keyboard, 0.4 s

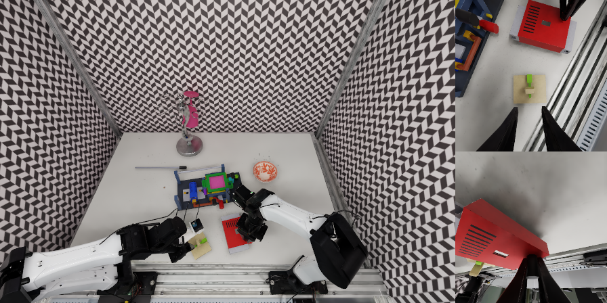R 66 827 246, -18 96 -20, 86 5 -52, 16. L -145 795 221, 43 87 25, 50 0 -86, 35. Camera 880, -1 77 63, 100 1 0

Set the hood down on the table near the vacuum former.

R> x16
